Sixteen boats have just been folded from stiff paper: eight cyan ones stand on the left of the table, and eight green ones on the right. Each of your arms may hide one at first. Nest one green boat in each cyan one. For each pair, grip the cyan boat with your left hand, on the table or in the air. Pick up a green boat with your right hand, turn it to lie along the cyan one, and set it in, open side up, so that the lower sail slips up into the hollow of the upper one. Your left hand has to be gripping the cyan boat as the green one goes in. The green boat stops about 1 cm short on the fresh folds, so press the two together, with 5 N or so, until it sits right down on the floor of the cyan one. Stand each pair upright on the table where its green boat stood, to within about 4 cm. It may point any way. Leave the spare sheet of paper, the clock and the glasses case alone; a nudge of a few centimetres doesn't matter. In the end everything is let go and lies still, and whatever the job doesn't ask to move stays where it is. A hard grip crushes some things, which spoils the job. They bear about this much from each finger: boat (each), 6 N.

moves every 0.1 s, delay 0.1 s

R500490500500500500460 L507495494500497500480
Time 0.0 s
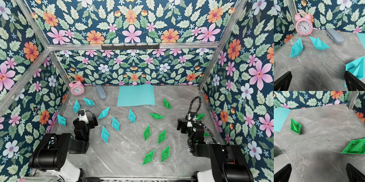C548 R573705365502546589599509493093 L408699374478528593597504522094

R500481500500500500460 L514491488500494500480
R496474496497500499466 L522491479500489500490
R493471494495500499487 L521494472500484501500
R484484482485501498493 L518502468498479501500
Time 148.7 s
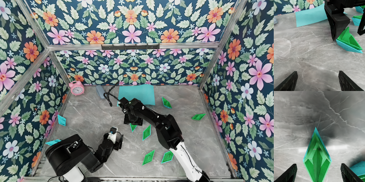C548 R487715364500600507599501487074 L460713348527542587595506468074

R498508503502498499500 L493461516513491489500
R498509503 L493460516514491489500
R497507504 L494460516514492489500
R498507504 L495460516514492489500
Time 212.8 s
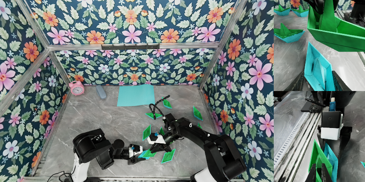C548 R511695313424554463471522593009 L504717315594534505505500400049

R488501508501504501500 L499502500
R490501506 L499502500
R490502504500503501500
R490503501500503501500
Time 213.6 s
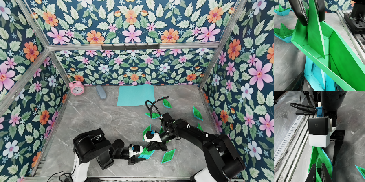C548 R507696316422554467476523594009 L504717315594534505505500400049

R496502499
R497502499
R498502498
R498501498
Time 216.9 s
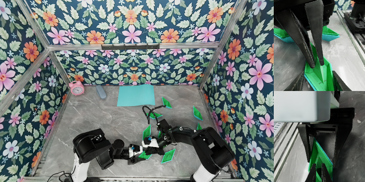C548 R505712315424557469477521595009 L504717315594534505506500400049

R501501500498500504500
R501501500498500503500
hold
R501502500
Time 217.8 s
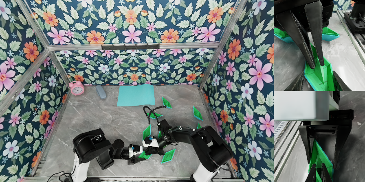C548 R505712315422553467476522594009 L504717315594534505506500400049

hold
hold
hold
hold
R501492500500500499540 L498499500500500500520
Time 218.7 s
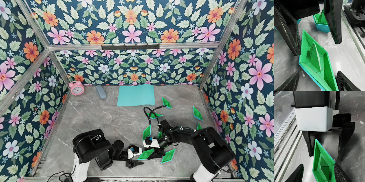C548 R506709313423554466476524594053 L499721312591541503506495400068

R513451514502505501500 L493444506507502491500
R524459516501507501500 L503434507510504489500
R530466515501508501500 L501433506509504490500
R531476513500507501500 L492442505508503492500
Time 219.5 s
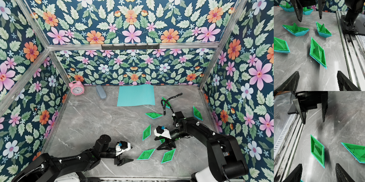C548 R520696323419554479491524597056 L486703312590542506510492401068

R507488506503501502500 L495468504510505491500
R505488506502501502500 L497467505512505490500
R503489506502501502500 L500468505513505490500
R501489505502501502500 L501469506513505490500
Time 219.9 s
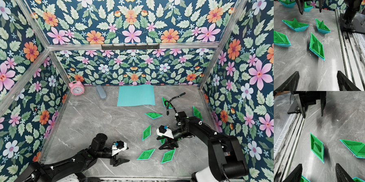C548 R523695323418554480492524597056 L481702311590544504510489401068

R500489505502500502500 L501470506514505490500
R499489505502500502500 L501470508514504489500
R499489505502500502500 L501470508515505489500
R498490505 L503470508514505489500
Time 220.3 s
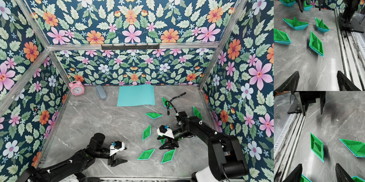C548 R523695323418554480492524597056 L478702311590544503510488401068

R498491504 L506469508515505489500
R499493502 L508469508515504490500
R499495500 L509469509516504490500
R499496500 L509469510516503490500
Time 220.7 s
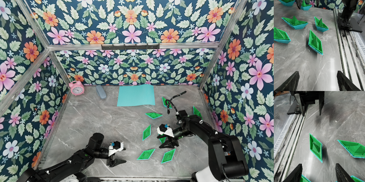C548 R523694324418554481492523597056 L477702310590544502509487401068

R499497500 L509470511515503490500
R499497500 L509471511514503490500
R500498500 L508475511513502492500
L507479511511501493500
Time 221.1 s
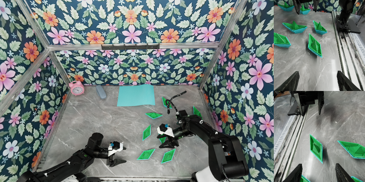C548 R523693324417553481492523597056 L478700310591540502506491401068

L506482510509500495500
L504487508507500496500
L502493505504500498500
L501497503
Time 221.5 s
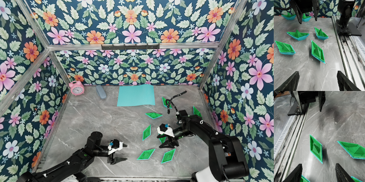C548 R523693324417553481492522597056 L479695312593535504505498400068

hold
hold
L500502500
L499503499
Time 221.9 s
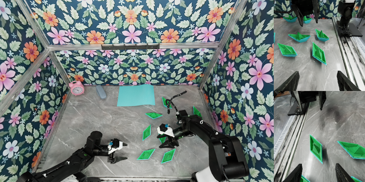C548 R523693324417553481492522597056 L479694313594534504505500400068

L499503500
L499503500
L499502500
L500501499
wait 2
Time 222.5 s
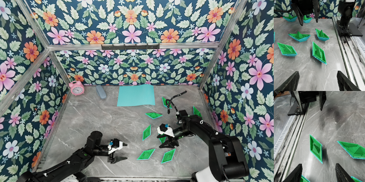C548 R523693324417553481492522597056 L479695313594535504505500400068

hold
hold
hold
hold
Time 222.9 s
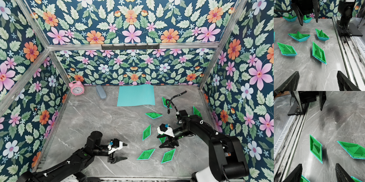C548 R523693324417553481492522597056 L479695313594535504505500400068

hold
hold
hold
hold
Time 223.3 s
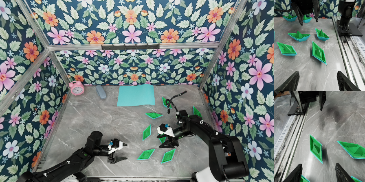C548 R523693324417553481492522597056 L479695313594535504505499400068

hold
hold
hold
hold
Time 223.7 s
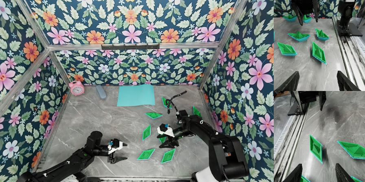C548 R523693324417553481492522597056 L479695313594535504505500400068

done
